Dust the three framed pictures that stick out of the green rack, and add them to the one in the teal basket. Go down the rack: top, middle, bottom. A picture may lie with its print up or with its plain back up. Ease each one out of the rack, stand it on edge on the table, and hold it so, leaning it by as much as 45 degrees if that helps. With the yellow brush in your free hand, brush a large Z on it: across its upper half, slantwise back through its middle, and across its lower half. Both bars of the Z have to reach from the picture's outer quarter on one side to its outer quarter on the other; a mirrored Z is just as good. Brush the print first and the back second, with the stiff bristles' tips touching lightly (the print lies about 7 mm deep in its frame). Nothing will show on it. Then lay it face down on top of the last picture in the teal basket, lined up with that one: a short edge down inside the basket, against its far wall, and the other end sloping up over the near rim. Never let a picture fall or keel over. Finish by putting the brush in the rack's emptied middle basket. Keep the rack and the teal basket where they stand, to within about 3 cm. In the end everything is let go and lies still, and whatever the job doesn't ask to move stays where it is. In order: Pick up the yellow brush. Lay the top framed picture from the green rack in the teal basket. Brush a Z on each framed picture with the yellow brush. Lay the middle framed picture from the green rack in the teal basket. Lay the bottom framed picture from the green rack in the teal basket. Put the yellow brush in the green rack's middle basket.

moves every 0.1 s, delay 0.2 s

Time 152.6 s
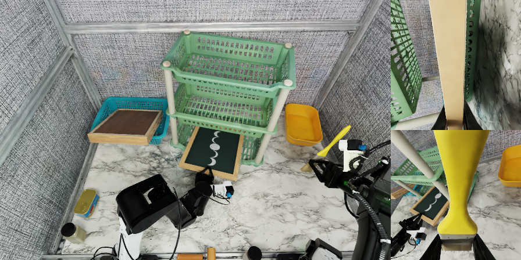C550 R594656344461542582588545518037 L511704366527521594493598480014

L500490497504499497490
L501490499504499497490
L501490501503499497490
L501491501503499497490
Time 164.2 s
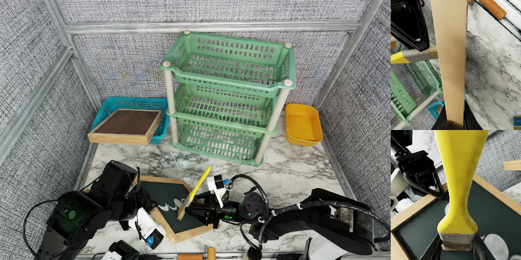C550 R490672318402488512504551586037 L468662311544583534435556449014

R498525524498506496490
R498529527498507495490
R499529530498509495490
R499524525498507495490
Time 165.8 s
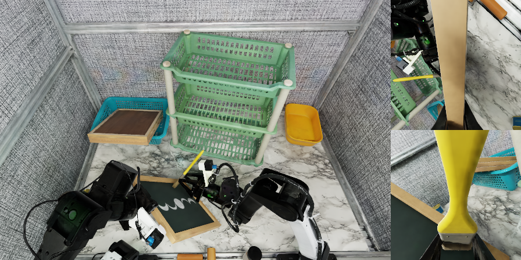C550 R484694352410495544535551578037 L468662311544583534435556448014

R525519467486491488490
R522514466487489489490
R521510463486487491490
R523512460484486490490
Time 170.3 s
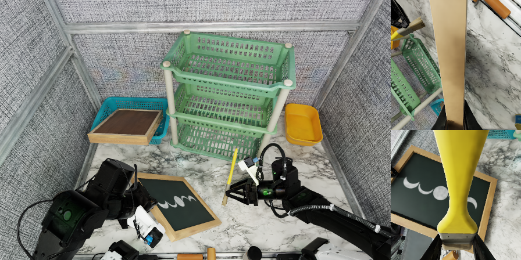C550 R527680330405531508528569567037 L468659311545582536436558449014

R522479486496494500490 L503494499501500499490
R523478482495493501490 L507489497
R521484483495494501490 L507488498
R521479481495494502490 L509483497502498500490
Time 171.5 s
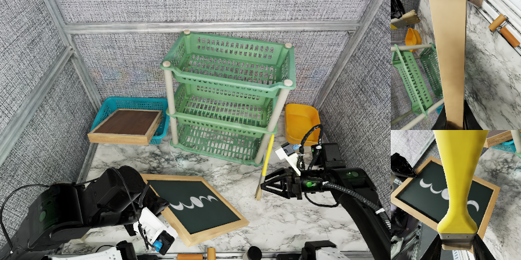C550 R548652323403525507522567571037 L479641303558573536455566440014

R500492484491498506490 L496492515465440468490
R498497489492498505490 L497493513463440466490
R498497493493498504490 L498493513462440466490
R498497495493499504490 L498494512462440465490
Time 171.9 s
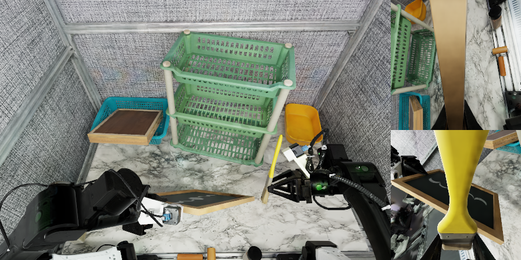C550 R549649319403522505520569570037 L479640304557572539510541409014

R498497496493499504490 L498494511462440465490
R494499502495498502490 L498493512462440465490
R489501508497496501490 L498494512462440465490
R482504516500495499490 L498494512462440465490
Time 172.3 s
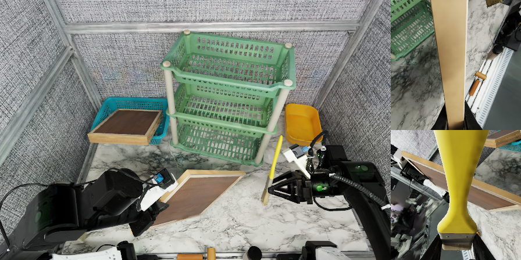C550 R549648319402520504518572568037 L479640304557572539563492423014

R478506523502496498490 L498494512462441465490
R472508529503497497490 L498494512462441466490
R467508533504500496490 L498494512462441466490
R462508535505502497490 L499500508467454475490
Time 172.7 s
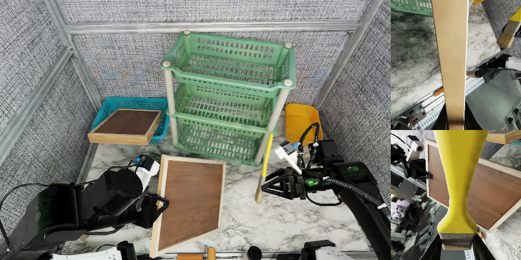C550 R542648321402519495511572569037 L479640304557572539582448478014

R460508537506505498490 L500506504472467484490
R468505534506507499490 L500508503481480492490
R466502533507509501490 L496516505485484497490
R463502531507510503490 L491523509486485500490
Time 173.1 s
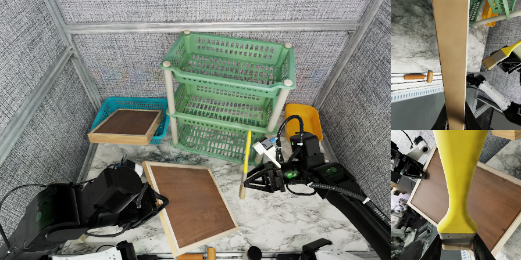C550 R530651326403522489508571569037 L479641304557574536569433527014

R462503528507509503490 L487526513488485501490
R460502529507511505490 L484527513493489504490
R458499528508512507490 L483526511497494505490
R455499526508512508490 L482526510499498506490
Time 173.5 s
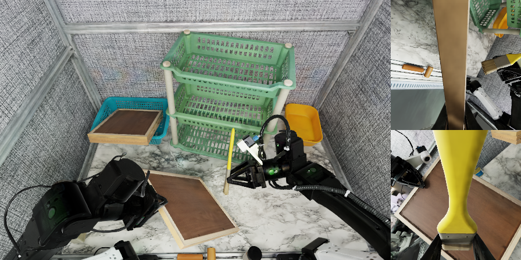C550 R517654331403521491509570571037 L476648308550580533562440551014

R454498526507513510490 L482522510501499506490
R454496526507514512490 L484519508503501506490
R454495524507515513490 L486518506503503507490
R467491521507514512490 L489515504502503506490
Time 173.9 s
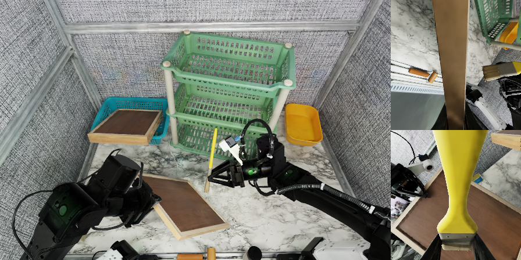C550 R505658333402518494508570571037 L471653311546582534561443555014

R468490520507514513490 L493515503502503505490
R468488519507514515490 L496516501502503504490
R466491517506514515490 L497517500501503504490
R472490516505512513490 L497513502502502503490
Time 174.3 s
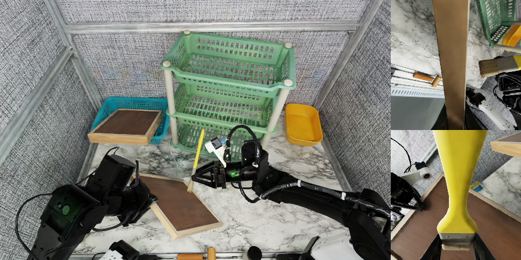C550 R491662335401511500507569572037 L469657311544583533563445555014

R479484516506513514490 L498510504503502502490
R482479516506512514490 L498508505503501502490
R483479514506511514490 L498508505503501502490
R485479513505510513490 L498507505503501503490
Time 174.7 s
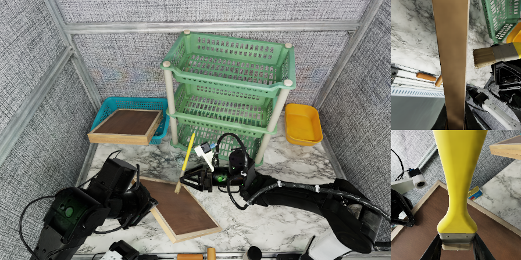C550 R485665336400507504508569572037 L469659310545584532564445554014

R488479513505510512490 L498507504503501503490
R490478512504510512490 L498507504503500503490
R490479511504509511490 L497508504503500503490
R491481511504509511490 L496508505502500503490
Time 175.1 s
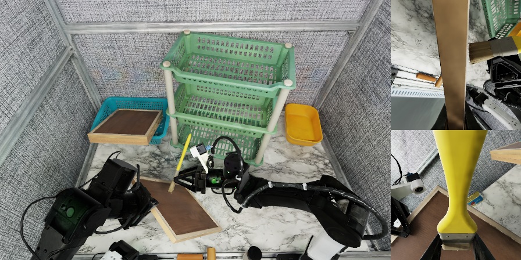C550 R481665336400503507507568573037 L469660311545583533564445554014

R494481511504508510490 L496509505502499503490
R497481511503508509490 L497510504502500503490
R499480510503507508490 L497509504503500503490
R499480510503507508490 L497508504502500503490
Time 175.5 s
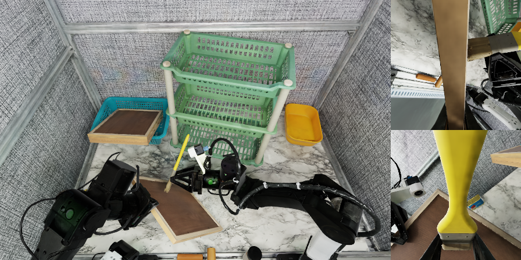C550 R479665337400501508507568573037 L469660310545583533563444553014

R499481509503507508490 L496507505502500503490
R499481509503507508490 L497507505502500503490
R500483508503506507490 L497507504502500503490
R500487506502504505490 L497507504502500503490
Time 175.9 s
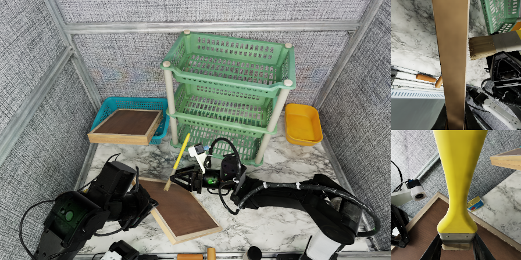C550 R479663338401499510507567574037 L469660310545582534563444553014

R500493504502503503490 L497506503502500503490
R500497502 L496505502501500503490
L496503501
R500502500 L497503500
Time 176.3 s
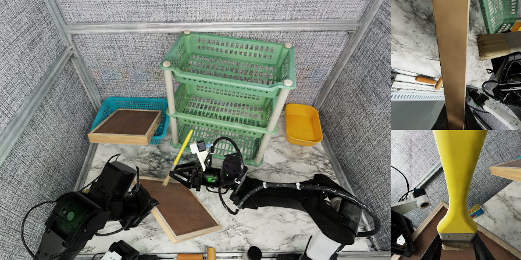C550 R479660339401494514507566575037 L469661311545582535564443551014

R500503499 L497502500
R500502499 L498502499
R500502499 L498502499
R500502499 L499502499
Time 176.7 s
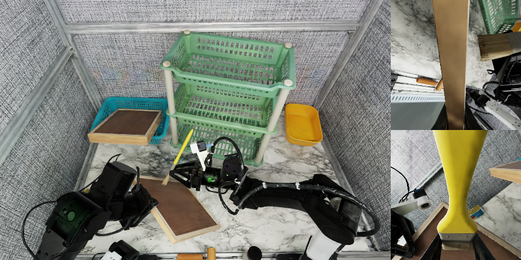C550 R479660339401493515507566575037 L468662312545582536565443551014

L499502499
L499502499
L499502499
L499501499
L499501499
L499501499
L499501499
L499501499
L499501498
L499501498
L499501498
L499501498
L499501498
L499501498
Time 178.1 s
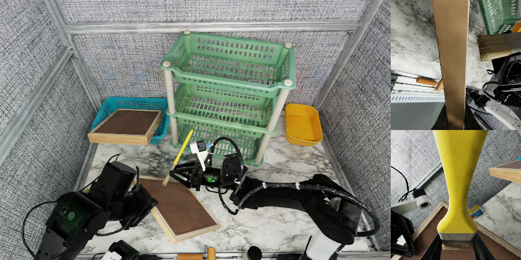C550 R479660340401494515507566575037 L468662312545582536565443551014

R486505504499501499490 L499501499
R473509508498503498490 L499501499
R468510509498503498490 L500501498
R475511505499504498490 L499501499
R485509501500505499490
R495505495501504500490
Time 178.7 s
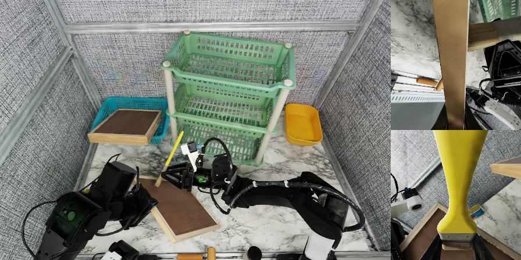C550 R470664340401497514508567574037 L468662312545582536565443551014

R500504490502502501490
R510505477504498501490
R519506466505496501490
R524505456505493500490
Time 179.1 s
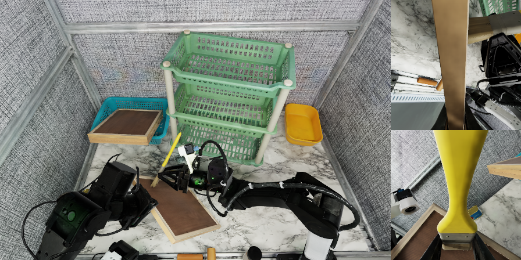C550 R470664340402495518511566575037 L468662311544582535565443551014

R525500451506491500490
R525498448507490501490
R525498447508489501490
R519498456507490501490
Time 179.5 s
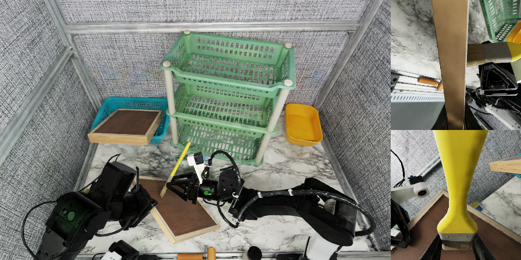C550 R478666329401494516509562578037 L468662311544583535565444551014

R519499457506490501490
R522501455506490501490
R526502450507489501490
R519501459506490500490
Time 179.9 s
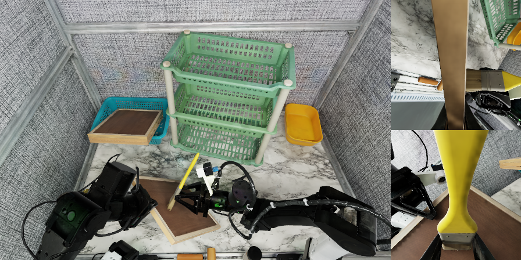C550 R485665319401492511505557582037 L468662311544583535565444551014

R517501462505491500490
R518504463505491499490
R515508473503493499490
R508511486502495498490
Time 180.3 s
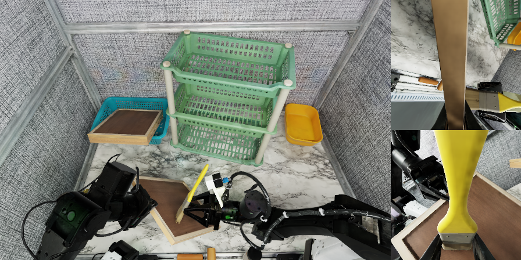C550 R492663309401489505498552586037 L468662311544583535565444551014

R502519507500500498490
R500527521499504497490
R500526519498504496490
R500530523498506495490
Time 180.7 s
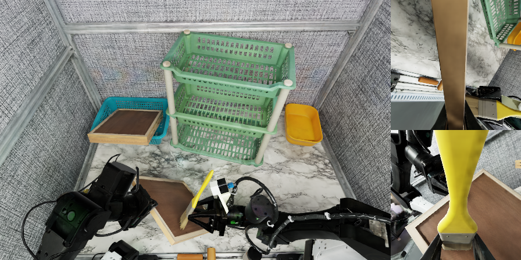C550 R493664309401487505498550587037 L468662311544583535565444551014

R500529526498507496490
R499526523498506497490
R498530529497508495490
R497527531498509496490
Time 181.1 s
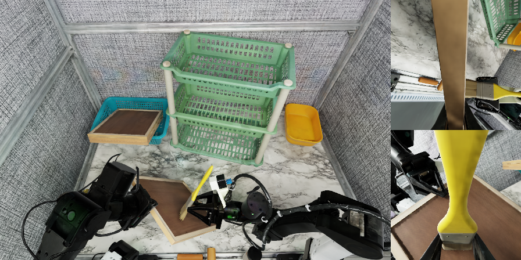C550 R493672318401489513505551586037 L468662311544583535565444551014

R497522526498507497490
R497525529498508496490
R497526532498509496490
R497522526499508497490
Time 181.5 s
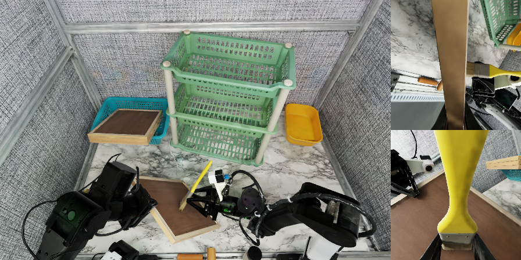C550 R492678327403492521513552584037 L468662311544583535565444552014

R496525528499509496490
R497525531499510496490
R497520527499508497490
R497524529498509496490
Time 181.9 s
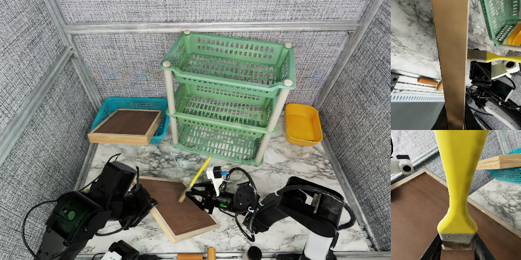C550 R490684336405494529522552582037 L468662311544583535565444552014

R496526532498510496490
R495528536498512495490
R495530536498512495490
R498526526498509495490
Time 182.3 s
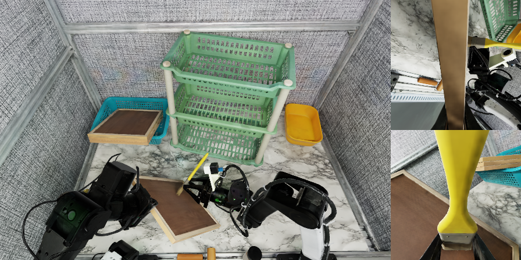C550 R488689345408496538530552580037 L468662311544583535565444552014

R499521519498507496490
R504515505497503495490
R508511495495500495490
R516512481492496493490
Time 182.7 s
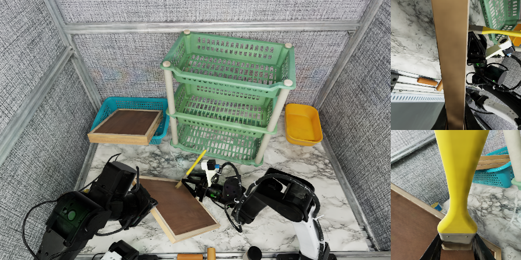C550 R487695352411499545537552577037 L468662311544583535565444552014

R523512468488492490490
R520509468488490492490
R519508464487488492490
R521509462485487492490
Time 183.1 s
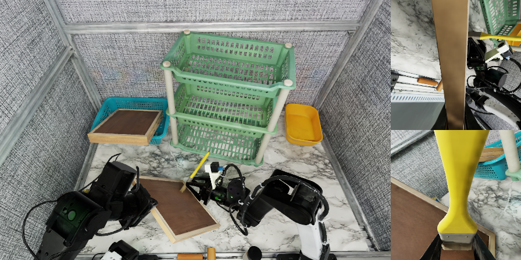C550 R493696346410507542539554575037 L468662312544583535565444552014

R523511460484487491490
R523512457483487491490
R524514455482487490490
R522516458482488490490
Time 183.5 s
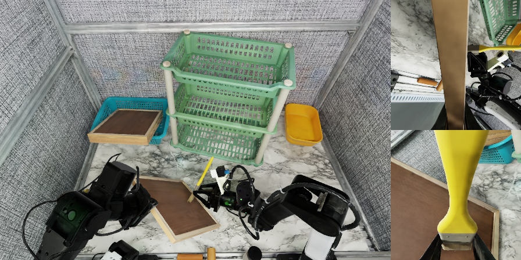C550 R499695337407516532535559572037 L468662312544583535565444552014

R522517458482487490490
R522519458481488489490
R520520462483489490490
R517520467485490491490
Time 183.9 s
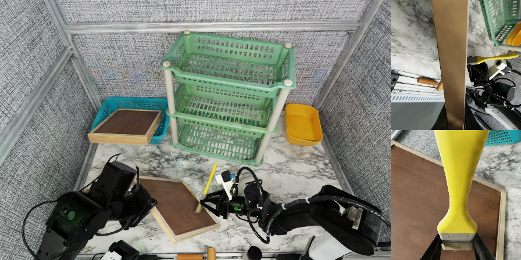C550 R506695327406525522533566568037 L468662311544583535565444552014

R518514481488493493490
R522509490490494493490
R519507492491494495490
R517501497494496496490 L500497499
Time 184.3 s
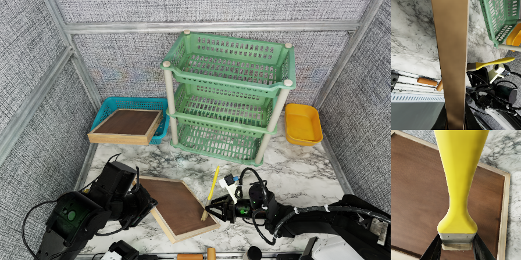C550 R510696323406530515533569564037 L468662311544583535565444552014

R514498499496496498490 L500495500501500500490
R513493502498497499490 L500493500
R509489504 L500492500501500499490
R506488503 L500491500
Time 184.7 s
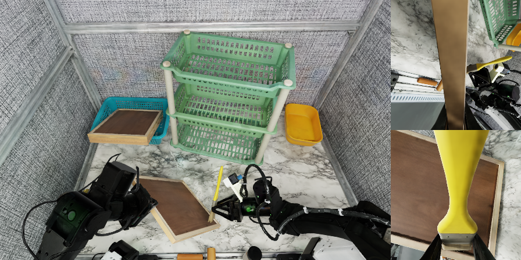C550 R515697324407535512535572561037 L468662311544583535565444552014

R505488503 L501490500
R506488504 L500489500502500498490
R506488504 L500488500502500498490
R505488504502499502490 L500487500503500497490
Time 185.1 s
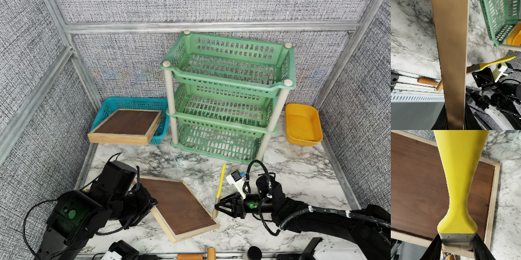C550 R517695325407536511535572560037 L468661312544583535565444552014

R503489501502499502490 L500488500503500497490
R501490500502499502490 L500488500503500497490
R500491500502499502490 L501488500503500497490
R500491501 L501488499503500497490
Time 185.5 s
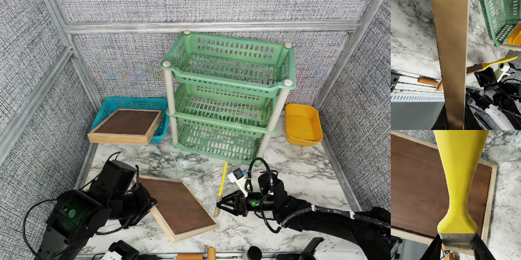C550 R518694326407536511535572560037 L468661312544583535565444551014

R500491501 L501488500503499497490
R500491501 L502488500503499497490
R500492501 L503490502503499497490
R500494501 L503491504504500497490
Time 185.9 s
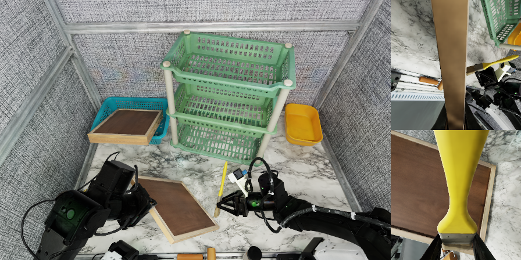C550 R518694326407535511534572561037 L467661311543584534565445552014

R500497501 L503493505503500497490
L503494504503500498490
L504495504503501498490
L504496503503501498490
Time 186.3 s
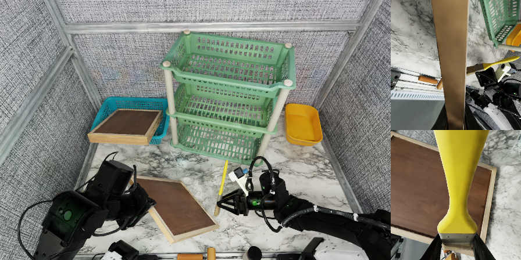C550 R518692326406534511533571562037 L467660311543583535564444553014

L503497503
L502498502
hold
hold
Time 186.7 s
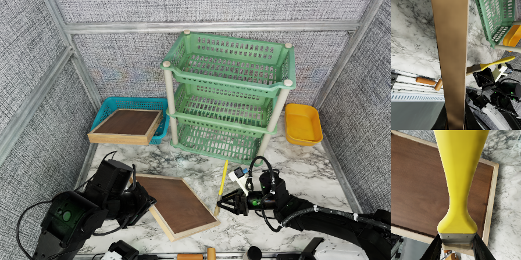C550 R518692326406534511533571562037 L468658312545581537563442551014

hold
hold
R512495507501504499490
R525490514502508498490
R523490513502507498490
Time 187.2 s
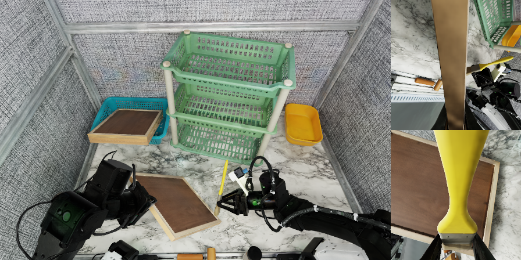C550 R519692327407534511533571562037 L468658312545581537563442551014

R526490511502507497490
R529495509500507495490
R534494510499509494490
R536491510500510494490 L500493503501498500490
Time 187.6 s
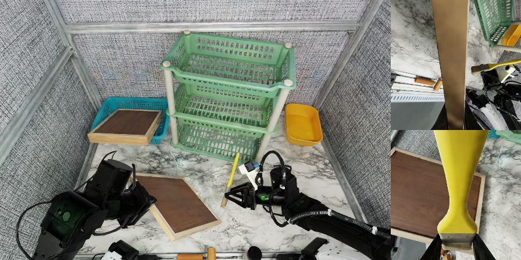C550 R528686333409534523541568561037 L468658312545581537563441551014

R536492508499509494490 L499485506503496499490
R538494508499510494490 L498477509504494499490
R527499503497507495490 L497480509504493499490
R527498501497507495490 L496479509504492499490
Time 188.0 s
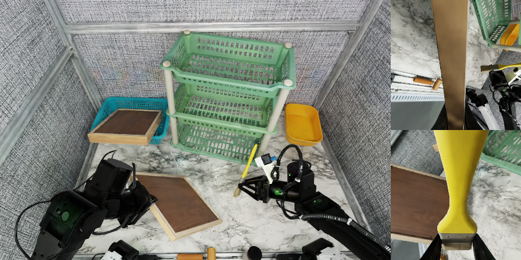C550 R541680339415535538552563557037 L469655313547579539562439550014

R529495501498508495490 L495478510504491499490
R537490504499510495490 L494472512505489498490
R527492502499507496490 L494478511505490499490
R514505496492506498490 L492475512506489498490
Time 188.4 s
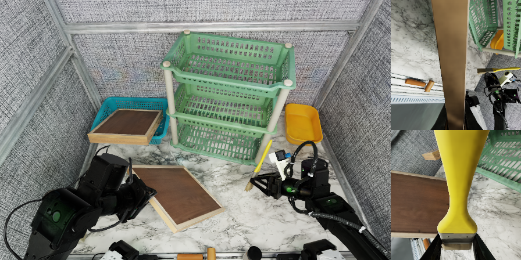C550 R552676342422538549561560552037 L469647315547576546557435550014

R504518490485506500490 L491469514507488498490
R502520490484507500490 L491468515507488497490
R503523492482510501490 L488464517509486497490
R505526494479513500490 L484464518510484497490
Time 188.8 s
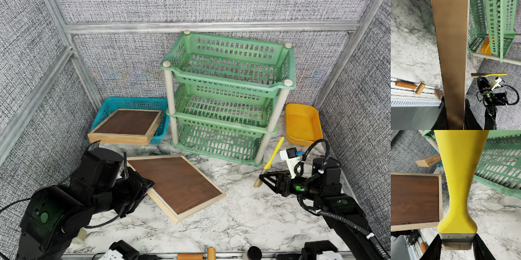C550 R556675341425541552565562544037 L468638318547570553551429549014

R505524495482512500490 L484470516509486498490
R506527496479513500490 L478470518510483499490
R507528496478515500490 L474469519511482500490
R506531497475517500490 L467468522512479502490
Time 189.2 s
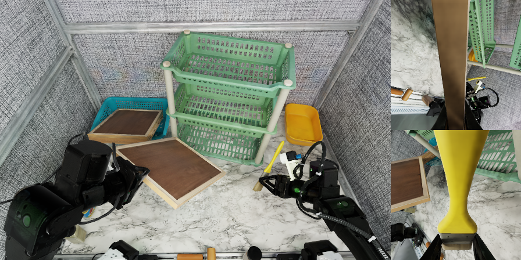C550 R556679339430548552568568529037 L466628321544564563543423548014

R506532497474518500490 L463470522513478504490
R506532499473519499490 L459477521511477506490
R506531500473519499490 L459482520511478507490
R505528501474519499490 L458483519511478507490
